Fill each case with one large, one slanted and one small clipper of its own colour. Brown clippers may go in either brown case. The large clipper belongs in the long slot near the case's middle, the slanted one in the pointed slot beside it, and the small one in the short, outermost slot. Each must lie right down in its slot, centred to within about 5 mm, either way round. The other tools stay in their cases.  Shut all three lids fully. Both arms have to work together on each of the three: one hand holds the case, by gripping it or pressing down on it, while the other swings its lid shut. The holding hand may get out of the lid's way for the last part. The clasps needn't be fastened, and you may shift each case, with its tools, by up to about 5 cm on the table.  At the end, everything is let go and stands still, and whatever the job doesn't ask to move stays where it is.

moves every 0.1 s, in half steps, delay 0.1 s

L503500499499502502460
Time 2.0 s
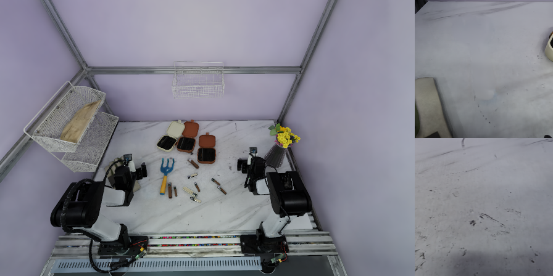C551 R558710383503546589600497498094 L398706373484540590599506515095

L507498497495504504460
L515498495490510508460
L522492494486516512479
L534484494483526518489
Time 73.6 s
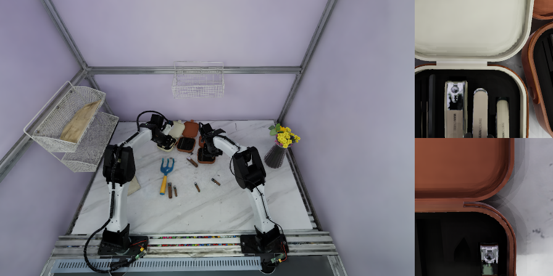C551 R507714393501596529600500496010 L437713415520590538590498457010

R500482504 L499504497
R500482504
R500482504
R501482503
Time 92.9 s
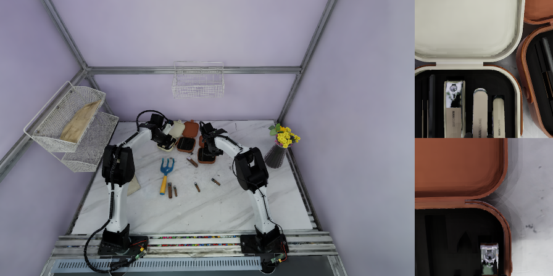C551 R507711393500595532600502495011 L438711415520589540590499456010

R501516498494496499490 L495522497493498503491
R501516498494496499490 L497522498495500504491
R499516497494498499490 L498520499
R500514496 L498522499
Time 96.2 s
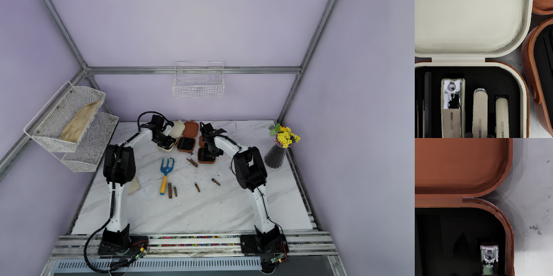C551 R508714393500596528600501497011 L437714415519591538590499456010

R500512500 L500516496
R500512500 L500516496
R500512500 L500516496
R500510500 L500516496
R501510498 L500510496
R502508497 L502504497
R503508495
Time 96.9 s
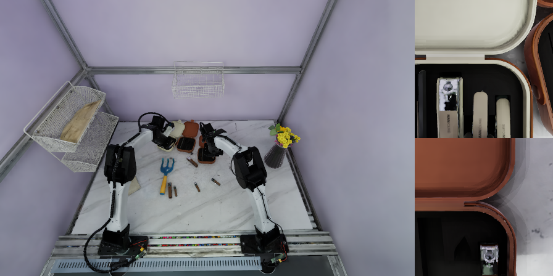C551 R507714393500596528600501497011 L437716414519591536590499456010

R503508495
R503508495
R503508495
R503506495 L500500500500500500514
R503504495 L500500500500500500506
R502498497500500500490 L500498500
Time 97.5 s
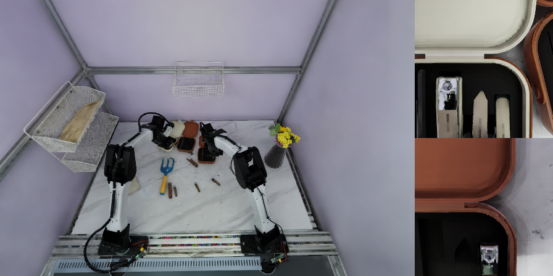C551 R507714393500596529600501497011 L437716414519591536590499456015

R503492499
R502488501502502501490 L500492500
R501484503 L500484500
R501482503504502500490 L500470496500498500500
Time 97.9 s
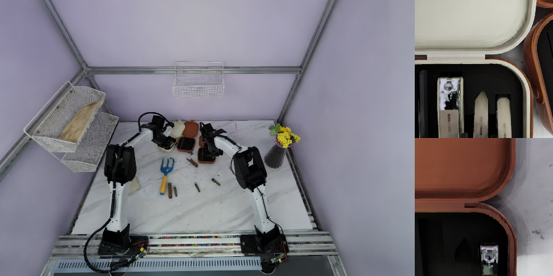C551 R507714393500596529600501497011 L437715414519591536590499456016

R501480503 L502460489500496500500
R501480503 L506452471496488500500
R501480503 L507436457495480501500
R501480503 L514426438495472501500
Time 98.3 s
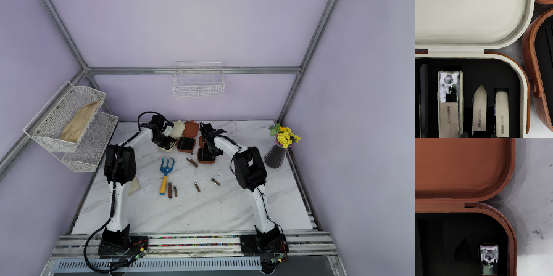C551 R507714393500596529600501497011 L437714412518593533591497458016

R501480503 L518422422496466502500
R501480503 L513442428496468502500
R499482502 L506464424494464506500
R499482502 L502480419491460507500
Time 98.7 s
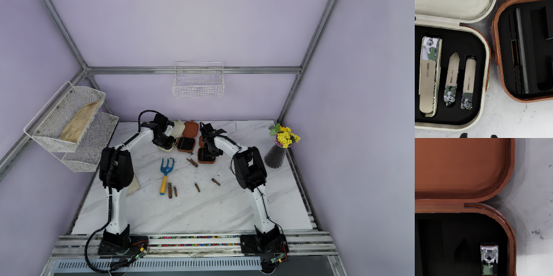C551 R507714394500596529600501496011 L442705403515593533595495469016

R499482502 L501488412490460508500
R499482502 L508480409496460507500
R499484502 L507474411500458507500
R499486502 L505474410502456508500
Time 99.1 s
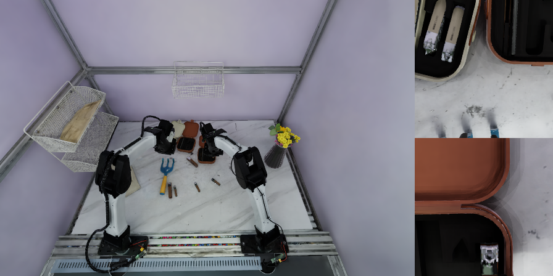C551 R508713394501595530600501496011 L445705389508596528599497484016

R499492502 L504476412504456509500
L503482409505458510500
L500488407504458512500
L492488432505466510500
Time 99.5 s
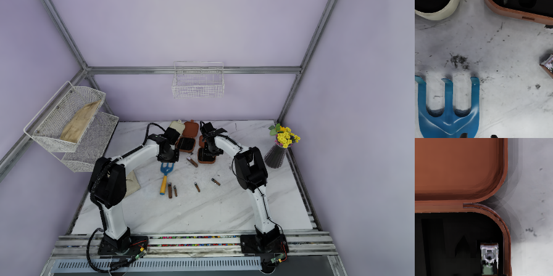C551 R508712394500595531600501496011 L450704375501596528600499500016

L490488436508468510500
L489490428510468511500
L494492413512468512500
L496488432511474509500
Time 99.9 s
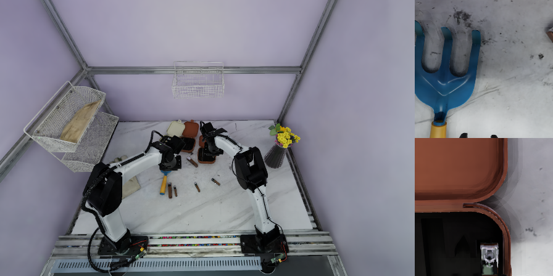C551 R508712394500595530600501496011 L452704364495596528599502512016

L492490435514474508500
L487494432515474509500
L488500416517474510500
L491494437515480509500
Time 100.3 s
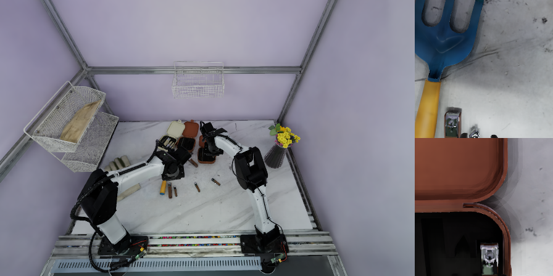C551 R508712394500595530600501496011 L455704352490595531598503520016

L489496440519480507500
L487498443522480506500
L484502437521482508500
L489496449520486505500
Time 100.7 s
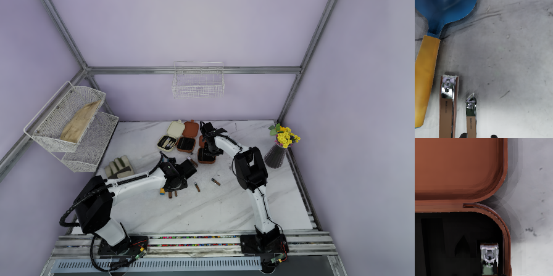C551 R508712394500595530600501496011 L458705341488593535597503525016

L484496465519486504500
L480496472519486504500
L479496476519488504500
L481496477517492503500
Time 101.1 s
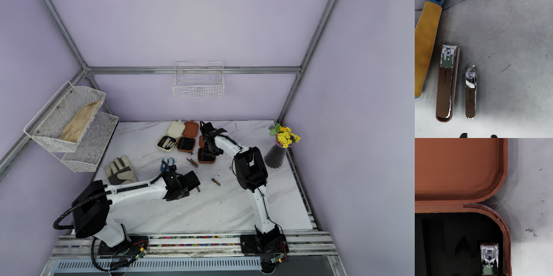C551 R508712394500595531600501496011 L460706333487591539596502528016

L480494483517492503500
L478494489514492504500
L480494490514494504500
L481494489514496504500
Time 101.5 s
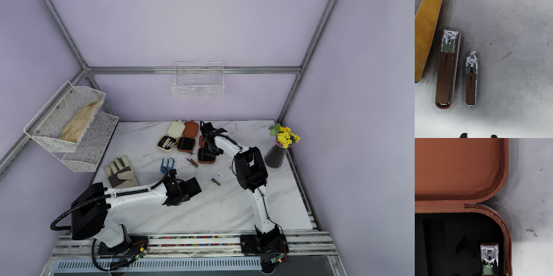C551 R508712394500595531600502496011 L461707330487590542596500529016

L480496486516496505500
L479494492514496504500
L478492498513496505500
L475490503511496504500
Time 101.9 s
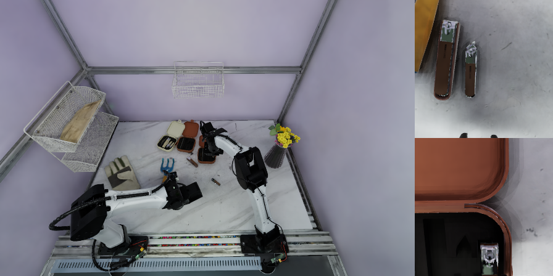C551 R508712394500595531600502496011 L462707327487589543596499529016

L475490503511496504500
L476490504510496506500
L476492504510498506500
L480494502509498505500
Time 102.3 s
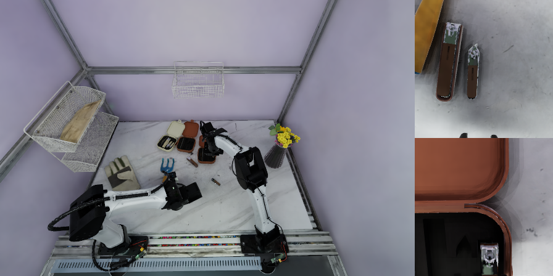C551 R508712394500595531600502496011 L461707328487588545595499531016

L484496500504500505500
L490496501
L496498500
L496500500
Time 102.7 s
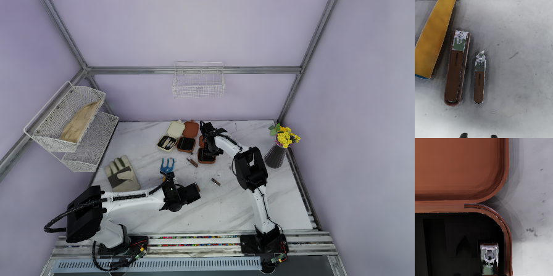C551 R508712394500595531600502496011 L459706328485587548595499531016

hold
hold
hold
hold
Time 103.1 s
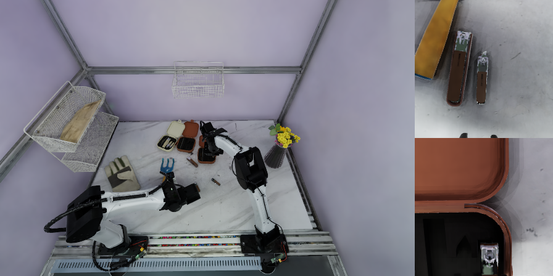C551 R508712394500595531600502496011 L459706328485587548595500531016

hold
R497502498 L501504505500500500510
R495504497 L500508512500500500510
R494506494 L497516528498502499506
R494508494 L492526544498504499500
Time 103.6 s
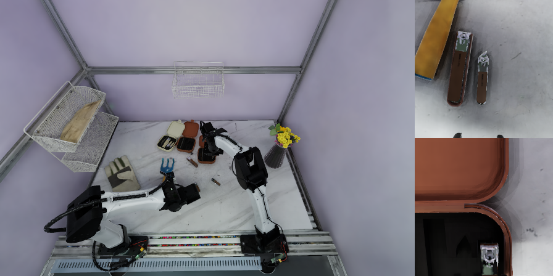C551 R508712394500595531600502496011 L459706328485587548595500531025

R494510494 L490534552498506499500
R492510493 L497538547498510499500
R495510492 L505536538498510499500
R495510492 L510534529498510496500
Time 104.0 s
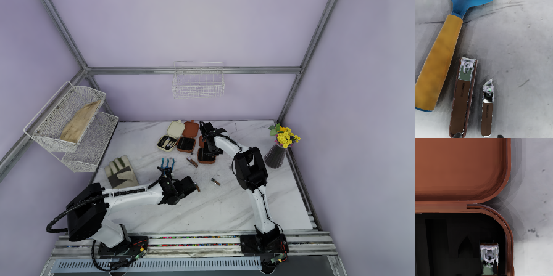C551 R507712394500595531600502496011 L455709336484586548595501531025

R498510492 L511532525498510496500
R498510492 L511528516498508496500
R498510492 L513528510497506498500
R501508494 L511528504495504497500
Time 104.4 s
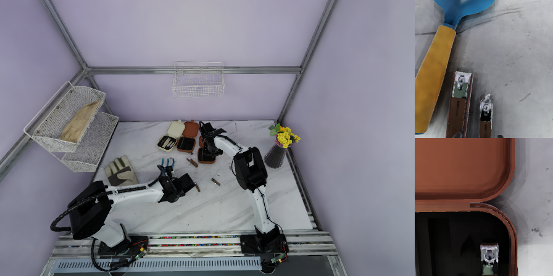C551 R506712393499595531600502496011 L454711339485586549596501528025

L511532502495504497500
L509532501
L509532501
L508532502
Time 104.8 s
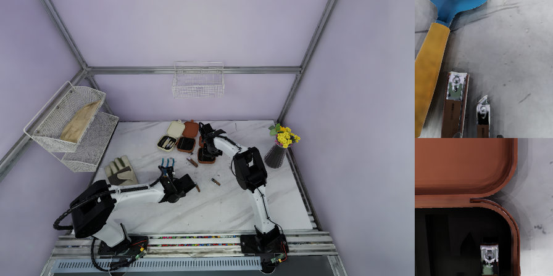C551 R506713393500595530600502496011 L455714339485586549596501527025

L508528502
L506524501
L508520502
L506518501
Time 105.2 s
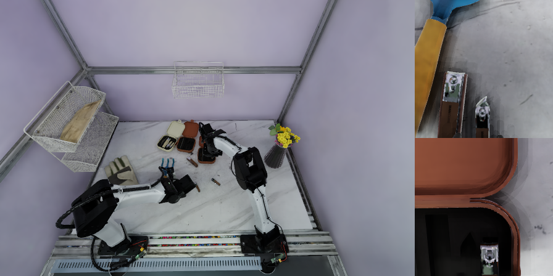C551 R506713393500595530600502496011 L455715339486586549596501527025

L506518501
L505518499
L505516499
L503510499
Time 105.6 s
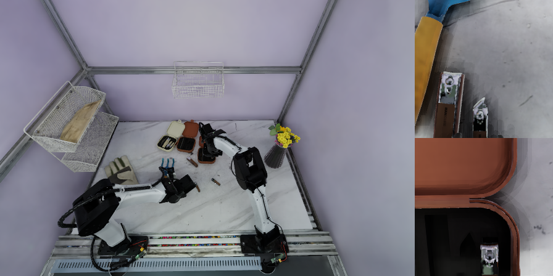C551 R506713393500595530600502496011 L455717339486587548596501527025

L503504499
L502500501
hold
hold
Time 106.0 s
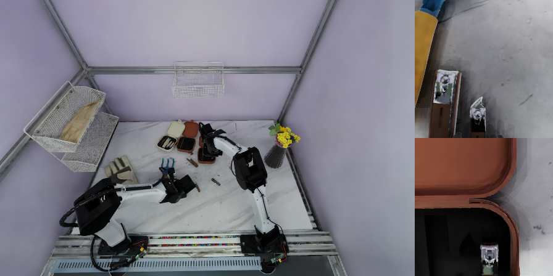C551 R506713393500595530600502496011 L456718339487587547596500526025

hold
L500500500502498501475
R502498501500498500490 L500498500502498501475
R503498502 L500498500500498500490
R505498503 L500498500500500500491
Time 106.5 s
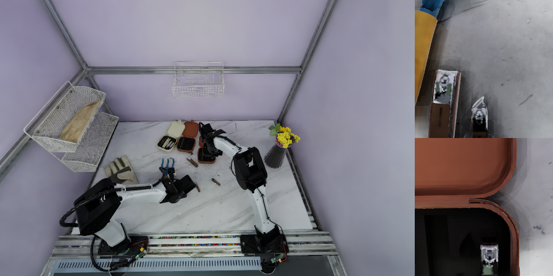C551 R507713393500595530600501496011 L456718339487587547597500526010

R503496502 L500498500500500500491
R503496502
L500492500
L500488500
L502480501
L502474501
L503470502
L506470506
L506466506505500496491
